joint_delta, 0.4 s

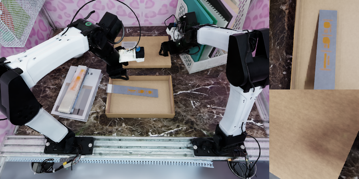R joints 14 114 81 -28 -18 0, 451 -134 80, 37 41 -84, 38 -89 -27, 89. L joints -34 92 80 -60 17 51, 268 66 177, 7 -41 -91, -100 -7 -5, 67. Camera -119 1 713, 49 5 -87, 2 -100 -4

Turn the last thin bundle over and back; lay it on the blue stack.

R500500500500500500501 L495504500470517524501
